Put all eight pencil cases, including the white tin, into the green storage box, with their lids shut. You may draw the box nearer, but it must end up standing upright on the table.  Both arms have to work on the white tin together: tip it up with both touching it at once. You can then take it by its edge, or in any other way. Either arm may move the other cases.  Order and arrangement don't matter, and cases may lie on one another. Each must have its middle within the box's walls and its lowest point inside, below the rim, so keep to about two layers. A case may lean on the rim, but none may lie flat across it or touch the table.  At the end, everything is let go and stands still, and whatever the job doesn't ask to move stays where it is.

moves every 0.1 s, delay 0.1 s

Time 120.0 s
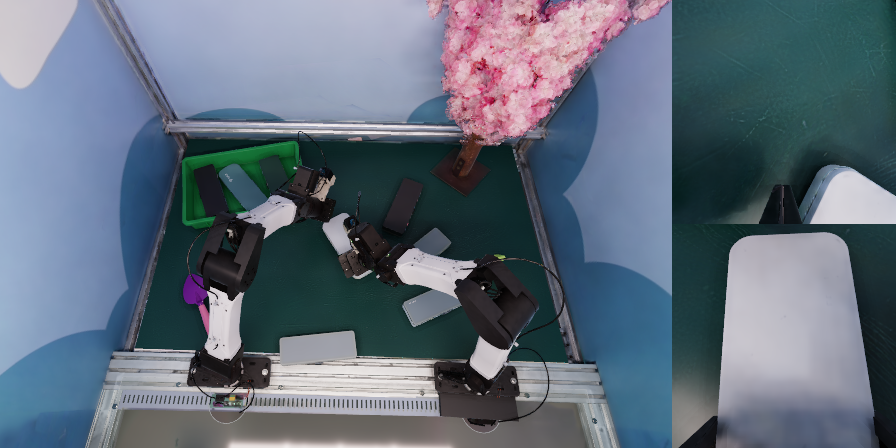C562 R519738356476585546587498550089 L501740391546581538585472456000

R487470515485500495490 L494516499496498502500
R485471517485500495490 L494516499496498502500
R485474518487500496490 L494516500496498502500
R486479516492500499490 L495516499496498502500
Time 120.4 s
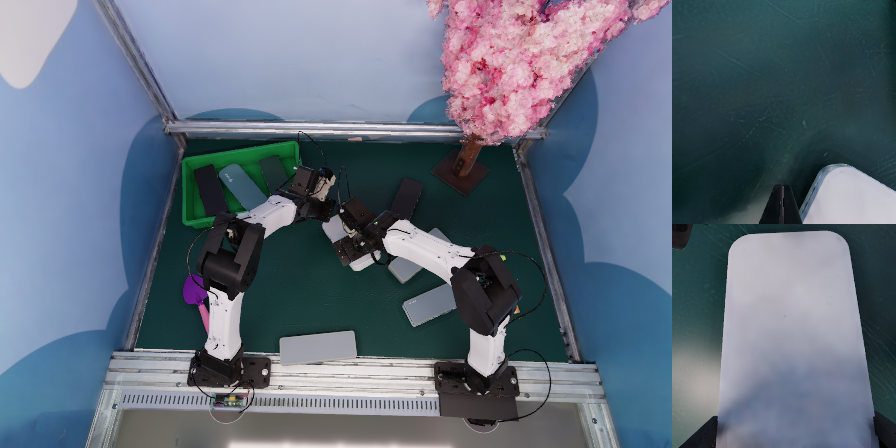C562 R518731358487595528586497550089 L501740391546581538585472456000

R487483515494501500490 L495516499496498502500
R487485515495501501490 L495515499497498502500
R485485518496501501490 L496515499497498502500
R486486518497501502490 L496513499497499501500
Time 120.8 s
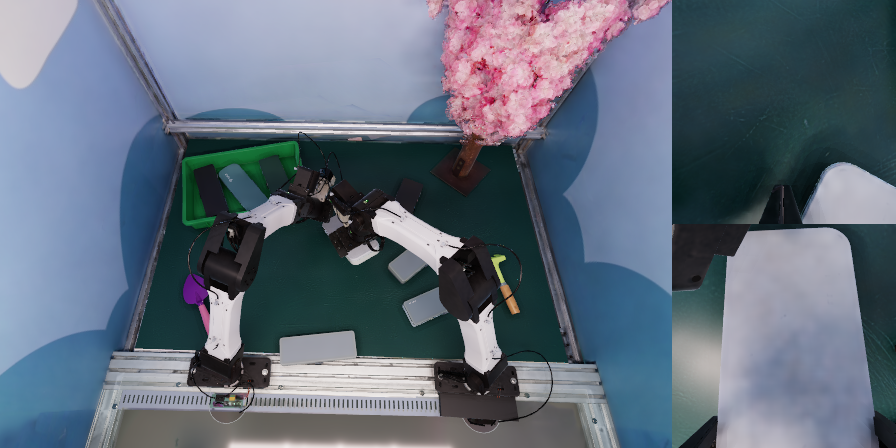C562 R517727359494599516586497550089 L501741391545581537585472456000

R487489517499501504490 L496508500
R486489517499501504490 L497503501
R486489519499501503490 L498499501
R484489520500500503490
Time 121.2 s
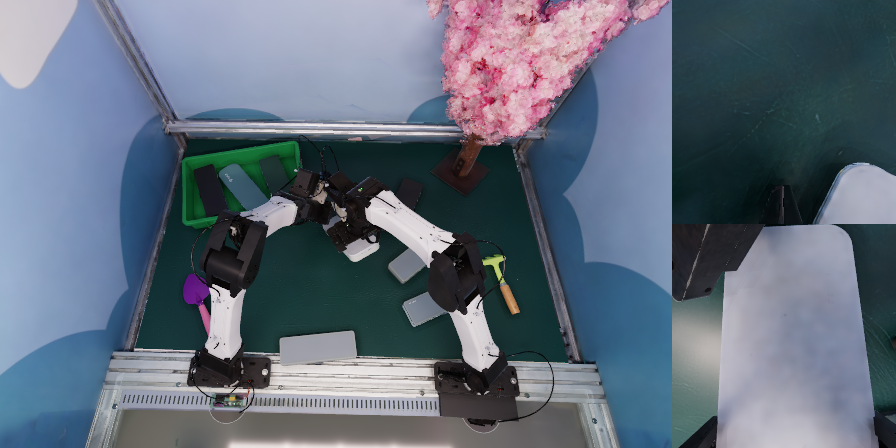C562 R517725360498600507587498550089 L500744390544582535586472457000

R485492519503500505490
R486494517505501506490
R486495517506501507490
R485495518507501508490
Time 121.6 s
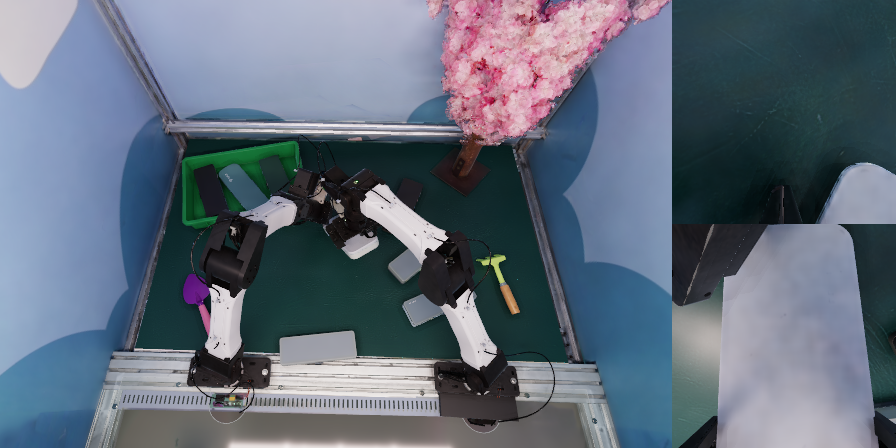C562 R517724360502600502586497550089 L500744391544582536586472458000

R484495520507501508490
R483495520508501508490
R483495520508501508490
R484495518508501508490
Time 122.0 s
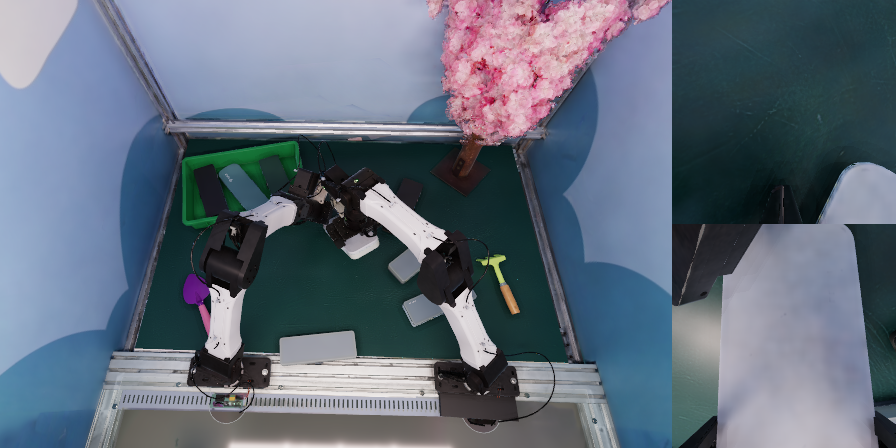C562 R517724361501600501587498550089 L500744391544582536586472458000

R485495517508500507490
R486495516507500507490
R488494513507500506490
R490493512506500505490
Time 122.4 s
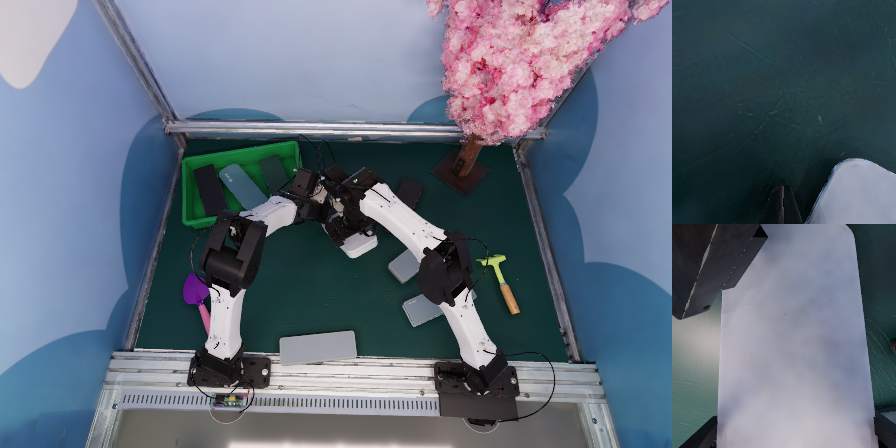C562 R516725362500600503587499550089 L500744391544582536586472458000

R491493510506500505490 L502501498
R492493509505500504490 L502501497
R493493508504500504490 L501502497
R493493507504500504490 L502502496
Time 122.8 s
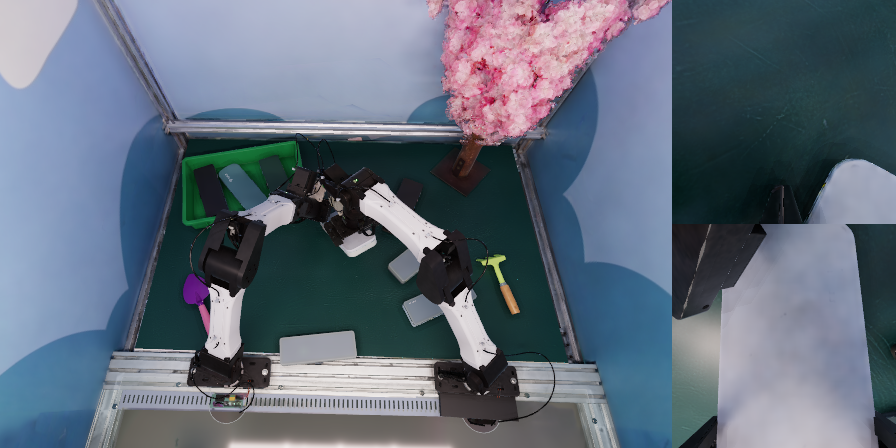C562 R515725363499600504587499550089 L499743392544582537587472458000

R493494507504500504490 L502502496
R494494507504500504490 L502502496
R494494507504500503490 L502502496
R494494506504500503490 L502502495
R494494506503500503490 L502503495
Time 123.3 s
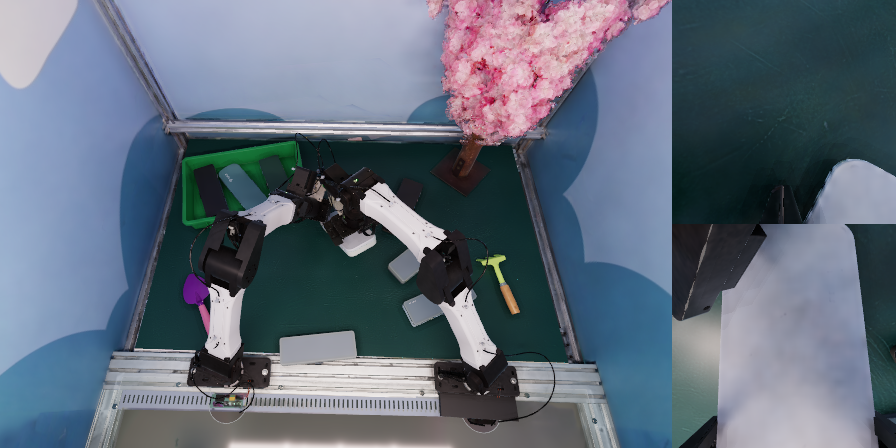C562 R515725363499600504587499550089 L499743392544582538587472458000

R495494505503500503490 L502503495
R495494505503500503490 L502503495
R495495505503500502490 L502503495
R496495504503500502490 L502503495
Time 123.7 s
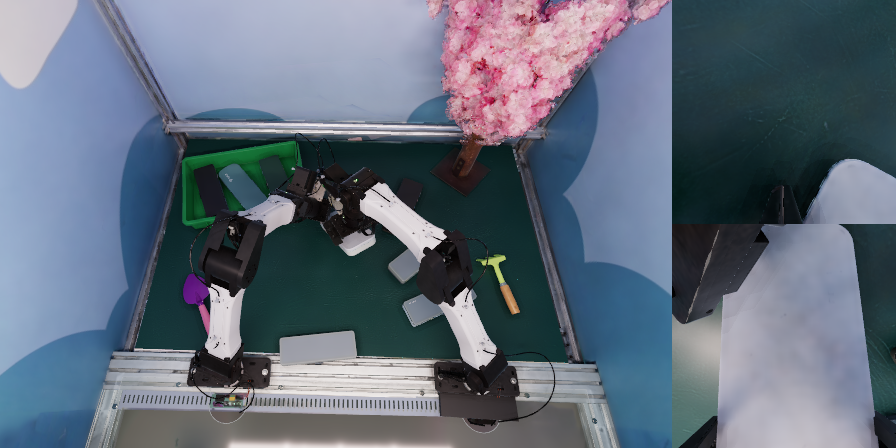C562 R515725363498600505587499550089 L499743393544582538587472458000

R497495503502500502490 L501503495
R497495503 L502502496
R498495502 L502502496
R498496502 L502502497
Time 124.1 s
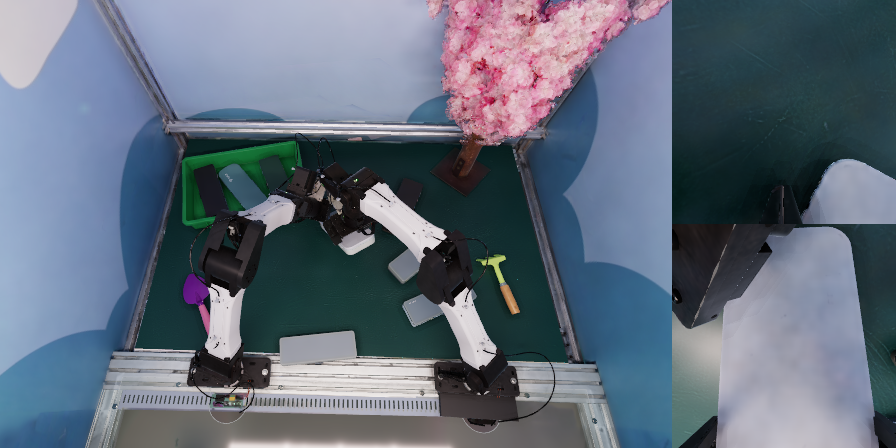C562 R514725364497600505587500550089 L499743393544581538587472458000

R498496502 L501502497
R499497501 L501502497
R499497501 L501501497
L501502497
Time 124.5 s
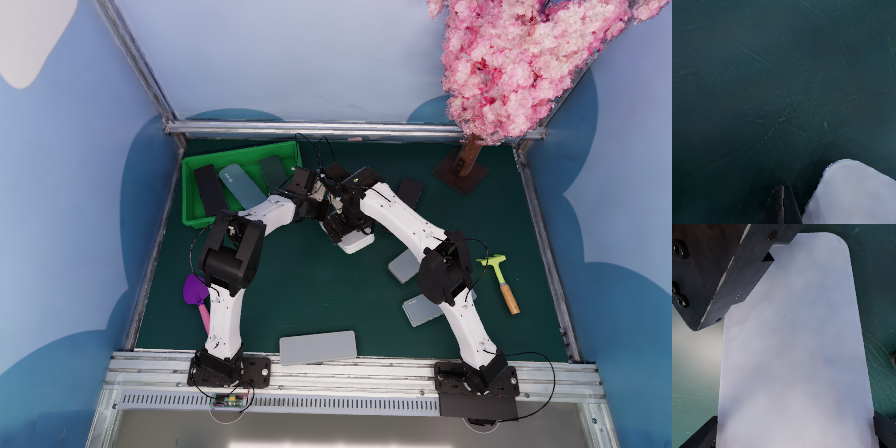C562 R514724364497600506587500550089 L499743393544581538587472458000

L501502497
L501502497
L501502497
L501501497
L501501497
L501501497
R501501499 L501501497
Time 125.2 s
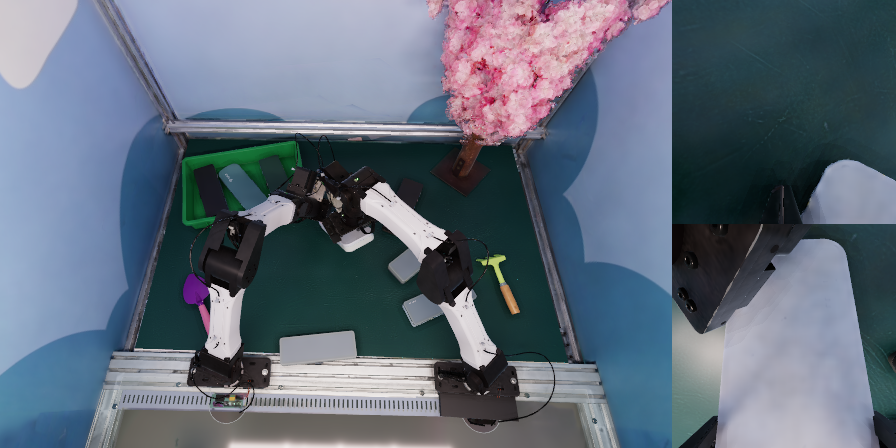C562 R514723365495600507587500550089 L499743392544581538587472458000

R501501498 L501501497
R502501498 L501501497
R502502498 L501501498
R502502498 L501501498
R501502498
R502503498
R504503495502500501490
R506503492505500503490
R508502487510500505490
R509501487513500507490 L498501502
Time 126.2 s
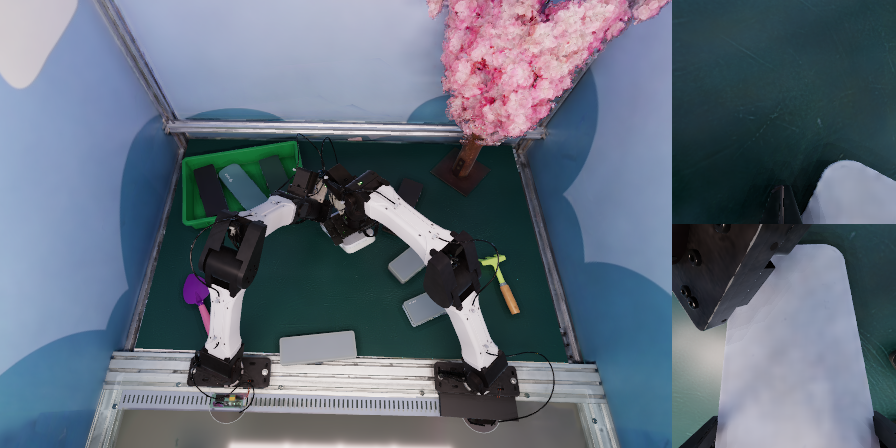C562 R515723363493599510587501550089 L500743391545582536586471457000

R508499487517501509490 L490488507501497502500
R507497488519501510490 L484475512503496502500
R507496491519502509490 L481459516505496502500
R507496496518503508490 L479443522508496501500
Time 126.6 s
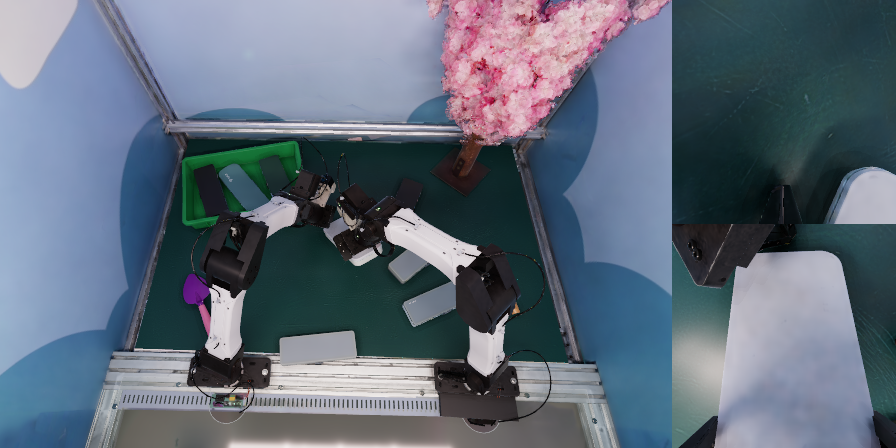C562 R519724355483596523586502552089 L501745386545585528585469458000

R509498498516505507490 L478433525510497500500
R509503500510505503490 L482444525510498500500
R518509493509506502490 L477448522510504503500
R527515484508507501490 L471449522511511506500
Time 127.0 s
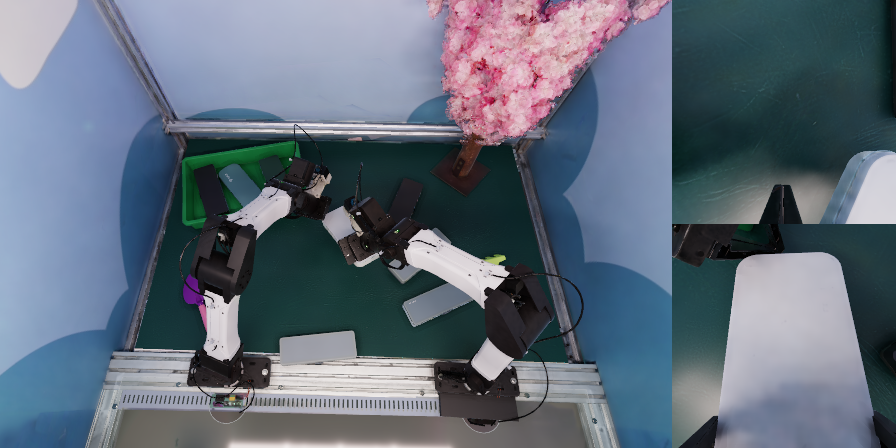C562 R519718356472586543586503551089 L497733386544586527585469458000

R528521479503505498490 L473453523512510505500
R536519479501508496490 L471458525514512506514
R542518482502510497490 L468467523513515508511
R544525479499510494490 L472471523513513508508
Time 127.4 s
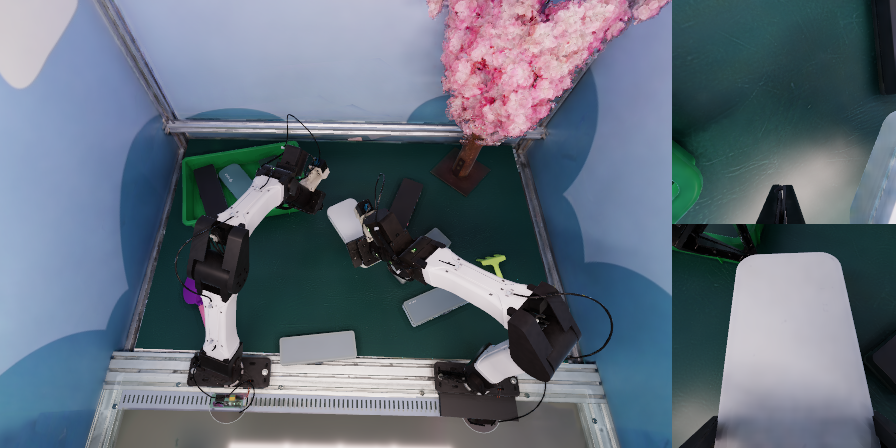C562 R523714354467576556588504547089 L493726385545587520580471447007

R550525482495512492490 L473475525514514508511
R553523489493514492490 L472486523512515509511
R555527489491514491490 L472491522511514509506
R559529485489514490490 L471492524511515509512
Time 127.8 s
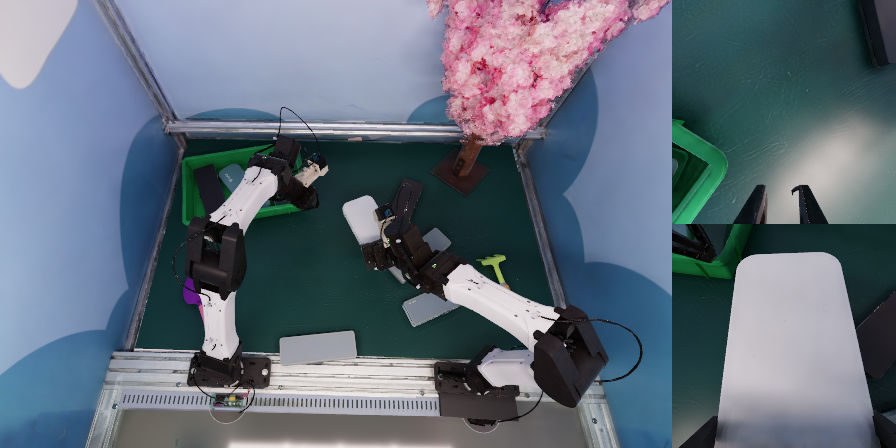C562 R533711352469570565592505539089 L489721385543589515571477434022

R559529483488514489490 L470492523512516509512
R556533481486513489490 L472491524512515509506
R558535479485514488490 L471492523512515509511
R560537477484514489490 L470493524512516510511
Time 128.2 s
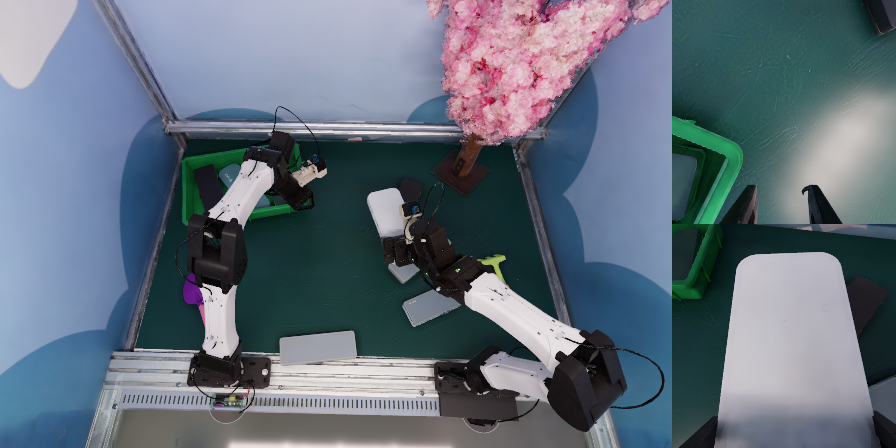C562 R546706354475566571596506528089 L485721385541591509560481422036

R556539476483513489490 L469494524512515510507
R557538476483513489490 L467495524512515511500
R555539476482513490490 L465497523512516512500
R552541475482512490490 L466497523512515512500
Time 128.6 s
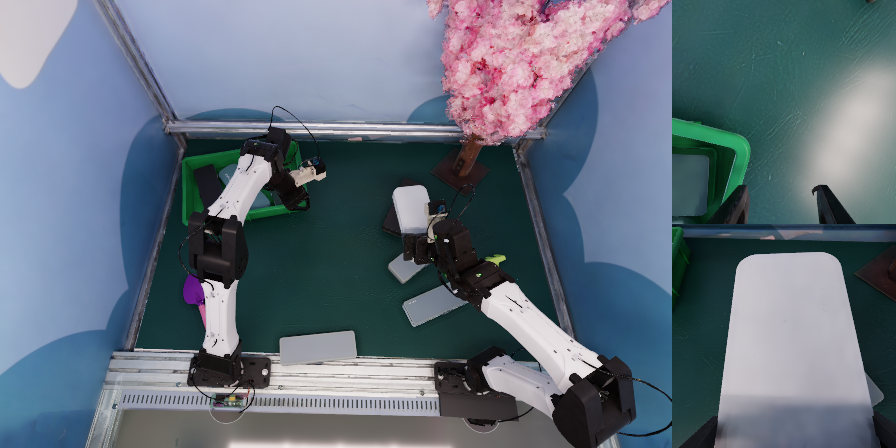C562 R559703353484564575599507515089 L482720385538592504545485412045

R546544474481510491490 L466500523511514512500
R538546474481507491490 L467502522511513511500
R534548475480506492490 L468503523511511511500
R528547474480505493490 L469503523511509510500
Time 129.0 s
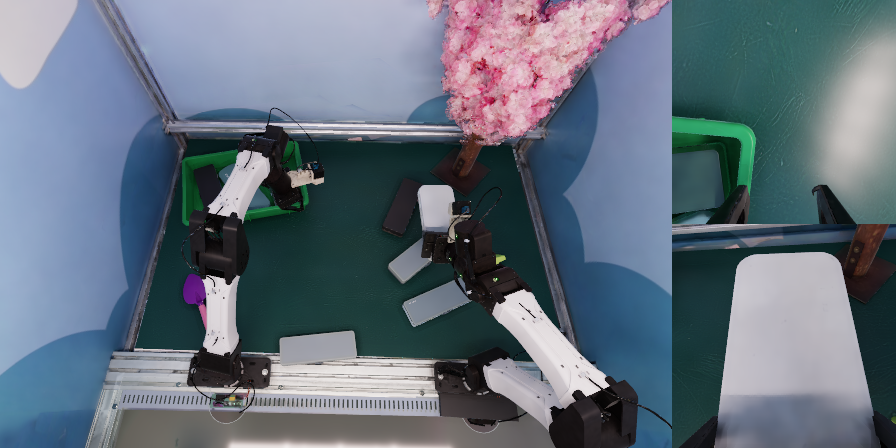C562 R572703353494563577600506503089 L478721384534594500531489406045

R521546475480503493490 L472500525511506509500
R515548475481501494490 L474502526511504508500
R512550475481500494490 L475503526511503507500
R511552476481500494490 L475505526511502507500
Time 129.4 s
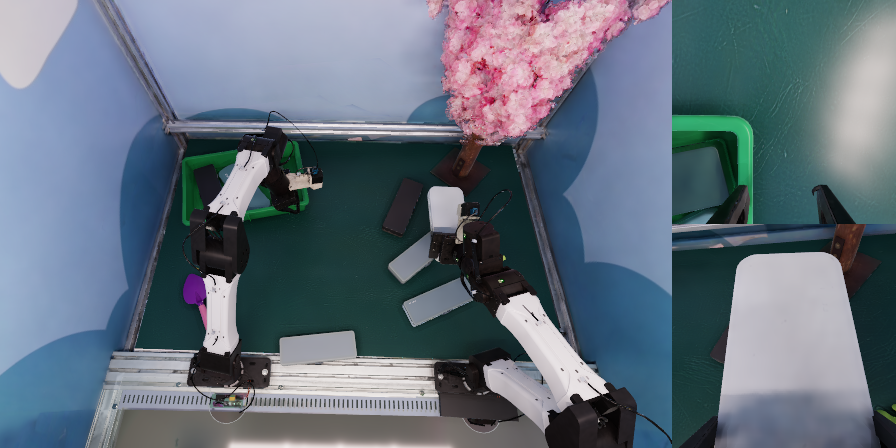C562 R576705352497564576600505499089 L476722384531595498523491403045

R510548478482501495490 L475508526510501507500
R509545480484501495490 L475510525510501507500
R509545481484501496490 L475511526510500507500
R509544480484501495490 L476509526510499506500
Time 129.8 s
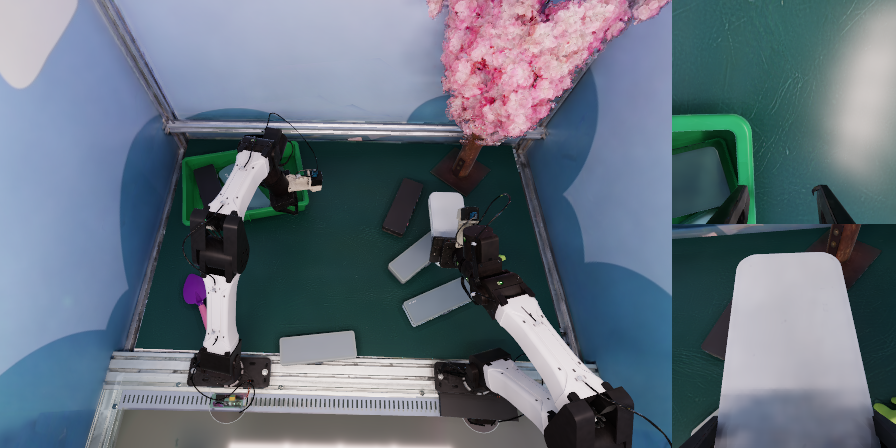C562 R577708351498566575600505499089 L475724384529596497519491402045

R508541480484501495490 L477505528510499506500
R507539480483501495490 L478503528510498505500
R507538480483501495490 L478502528510498505500
R507539480483501495490 L479501528511497505500
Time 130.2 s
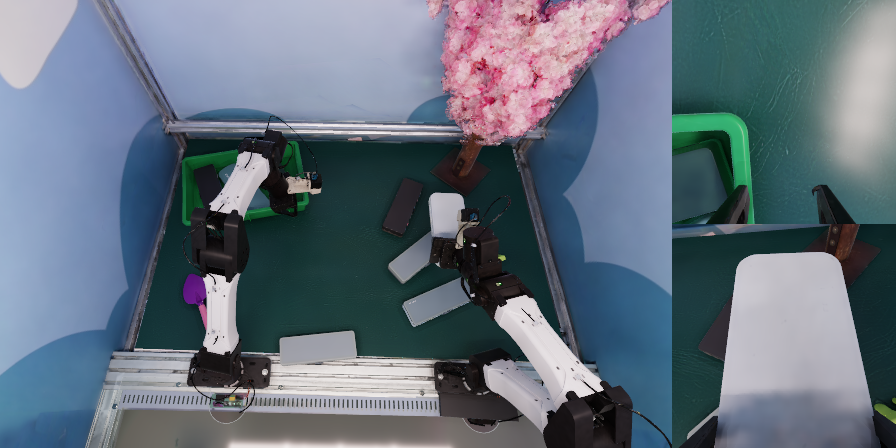C562 R578709351498565576600505498089 L475726383529596496517491402045

R507538480483501495490 L479499528511497505500
R507537480484501496490 L482499525510497504500
R506529481486501496490 L489498519508499503500
R505520485490500497490 L496498512505500502500
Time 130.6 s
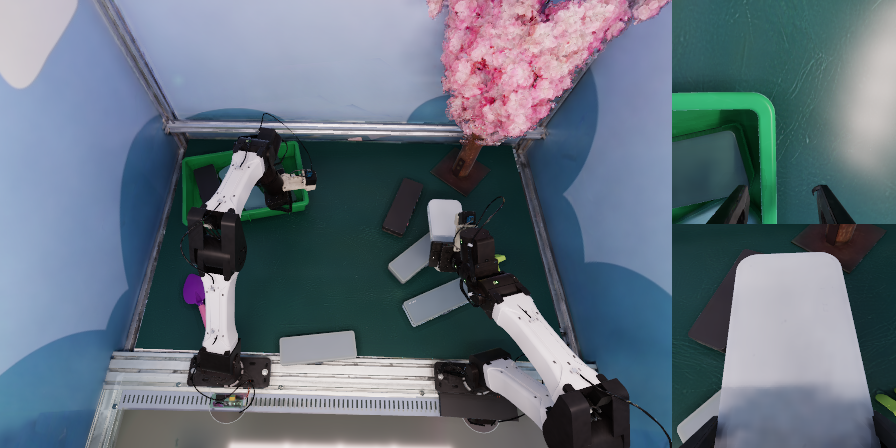C562 R578715350499571571600503498089 L470726388526597503520497402045

R504512489493500498490 L501498506
R503508493495500499490 L502499502
R502505495497501499490 L502500499
R501502498 L501500498
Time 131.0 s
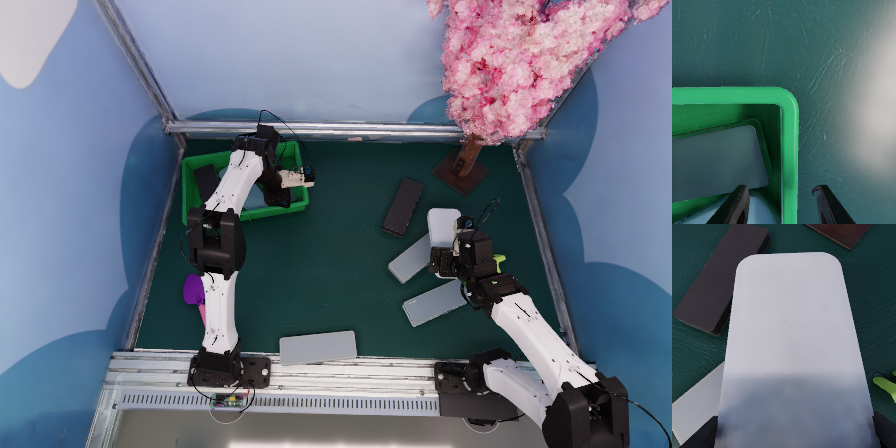C562 R579718347501575566600501498089 L469726391524597507520502402045

L501500498
L501500498
L501500498
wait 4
L501507498
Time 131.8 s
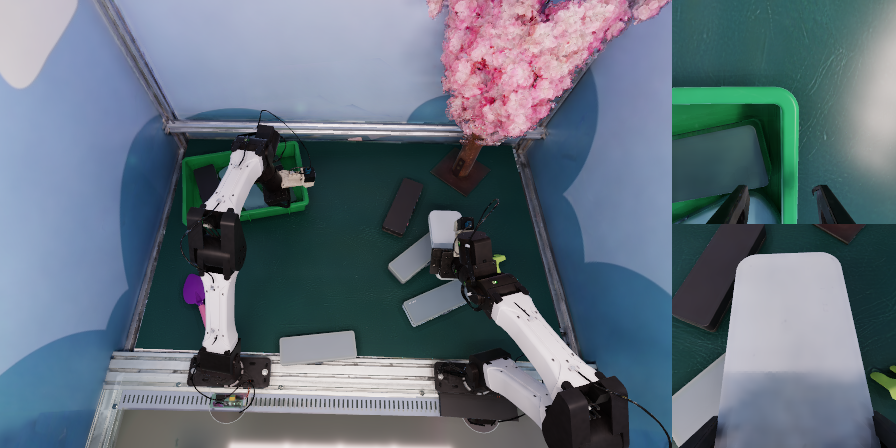C562 R580719346502576565600500497089 L469726391524597507520502402045

L501513498
L501520498
L501523499
L501523501
L501522503
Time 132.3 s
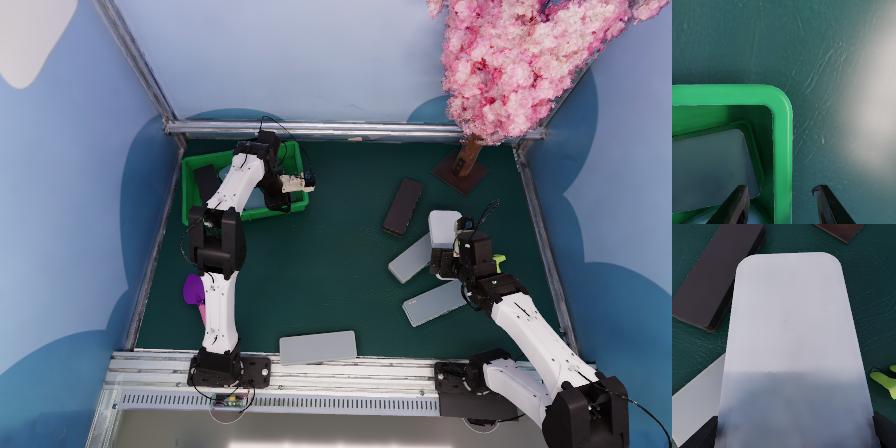C562 R580719346502576565600501497089 L469731390524597505520500402045

L501522503
L502522503
L501517503501500499460
L501511503501500499460
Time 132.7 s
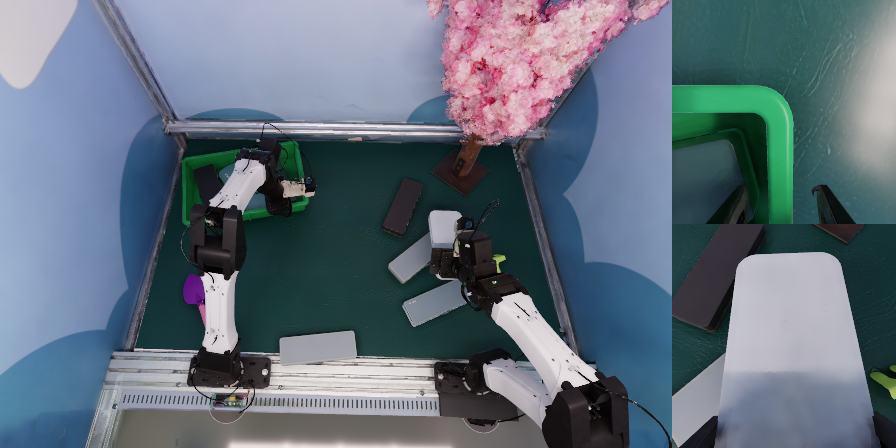C562 R580719346502576565600501497089 L469737389524597505520500402035

L501507502501500499476
L502506498499500499488
L502506495498500499488
L502506495498500499488
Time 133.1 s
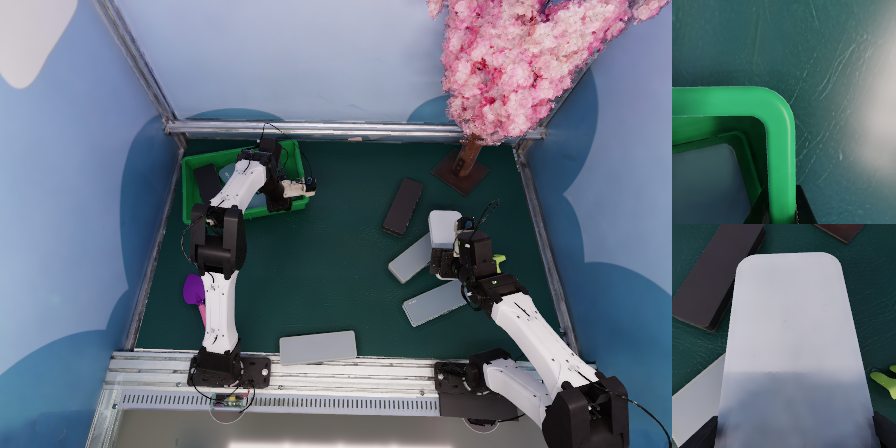C562 R580719346502576565600501497089 L469738391524597508520503402013

L510506485498501499490
L519506475497502499490
L529506465497504499490
L538506456494505500490
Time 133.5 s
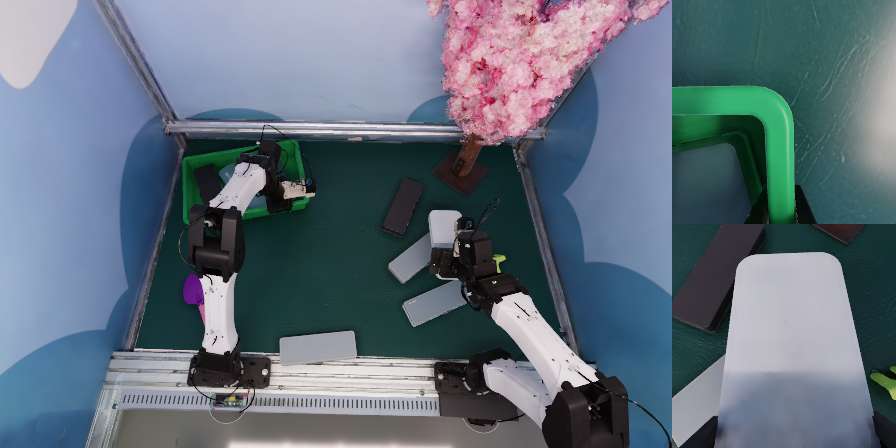C562 R579719346502576565600501497089 L470738391525596512519507402013

L532506459492504500490
L531506459493504500490
L529506457493503500490
L521506461492502500490
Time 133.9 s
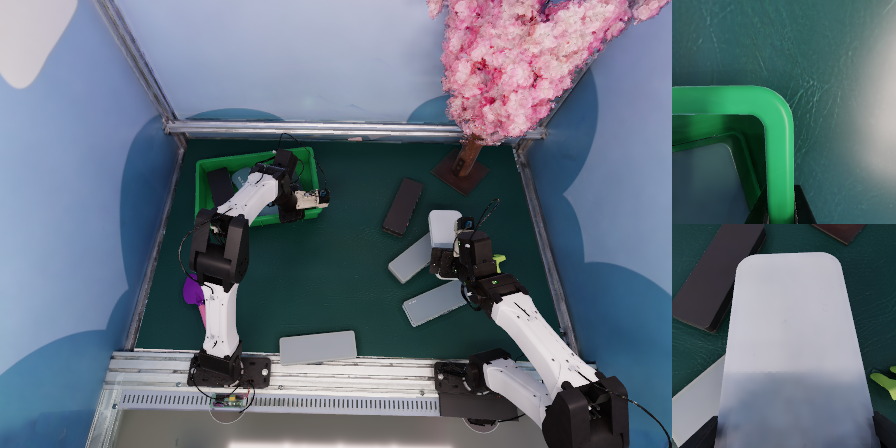C562 R579719346502576565600501497089 L479738383526596512514508401012

L526506459492503501490
L528506457492503501490
L522506461492503501490
L525505457492503501490
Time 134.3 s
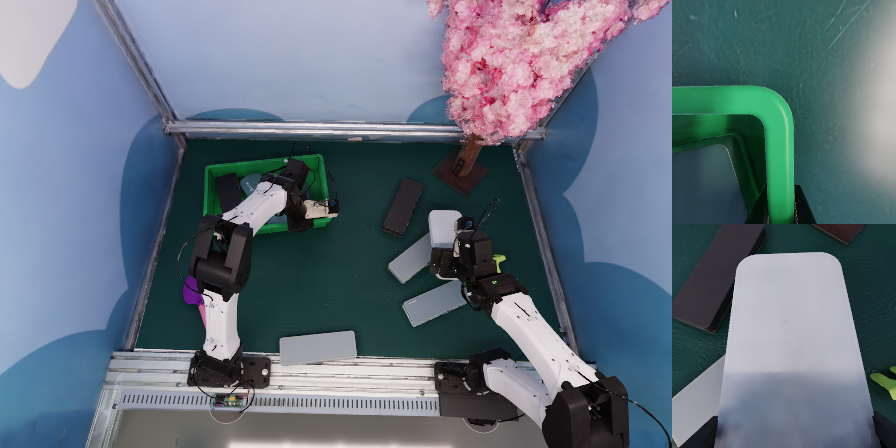C562 R579719346502576565600501497089 L486738375527596511511508401012

L526506455493503502490
L519505460492502502490
L523505457492503502490
L524505456493503502490
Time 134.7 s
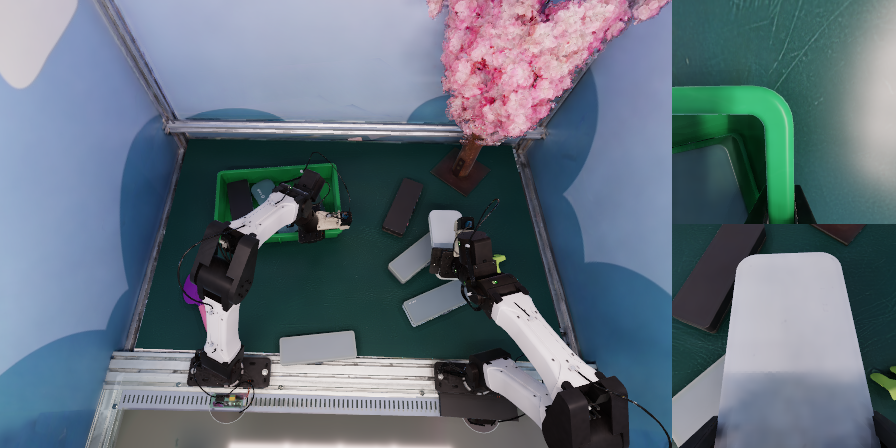C562 R579719346502576565600501497089 L494738367527596509507508401012

L517505460493502502490
L521505457492503502490
L522505456493502502490
L516505461493501502490
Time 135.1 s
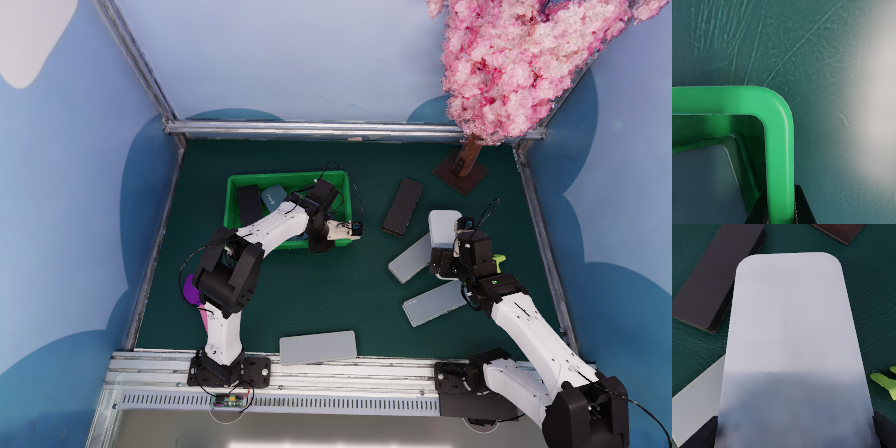C562 R579719346502576565600501497089 L501738360528596509504508400012

L519505457493502503490
L522505456493502503490
L515505462493502503490
L517505459493502503490
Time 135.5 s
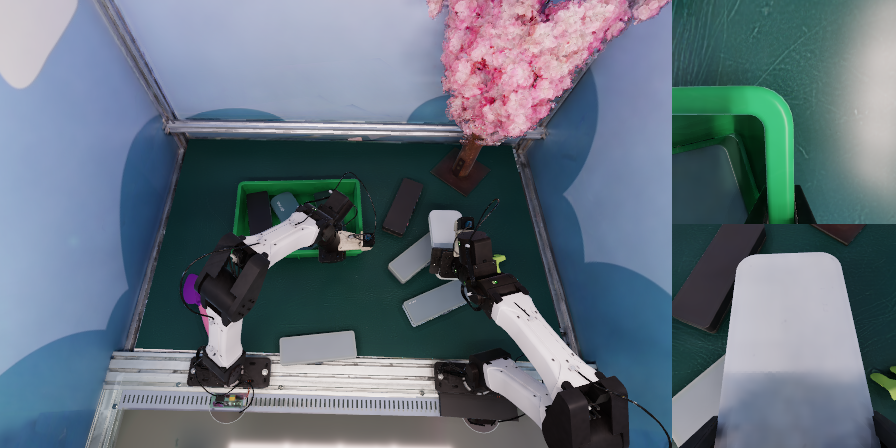C562 R579719346502576565600501497089 L509738352528596508501508400012

L517505458493502503490
L511505464493501503534
L504505470493501503534
L498503481494500503525
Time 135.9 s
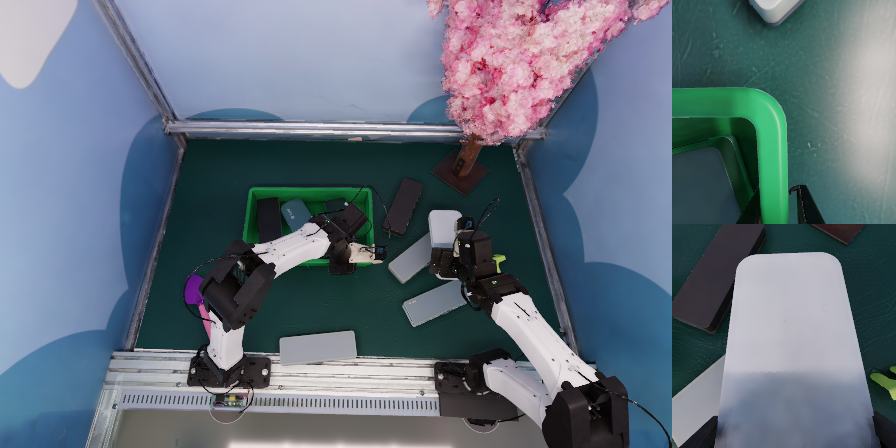C562 R579719346502576565600501497089 L515739343527596504497505400032

L498497495
L499496498
L499496498
L500496499
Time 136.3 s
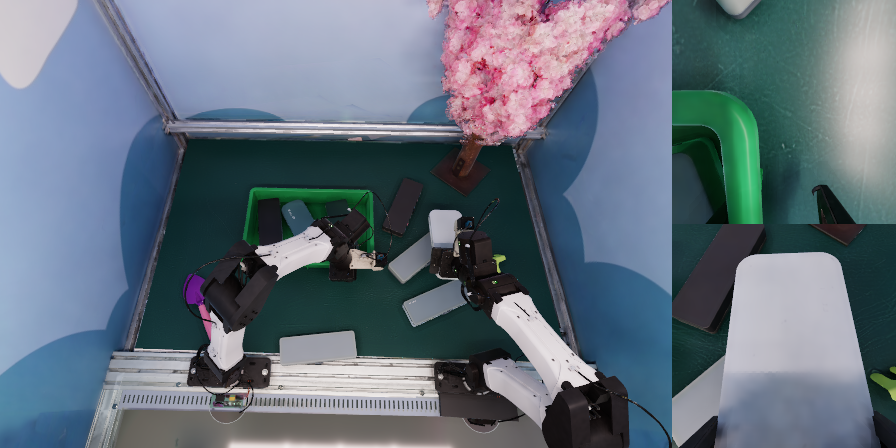C562 R579719346502576565600501497089 L514740340525597501497502400045

L500496500
L501485500
L502473501
L500460502502498498500
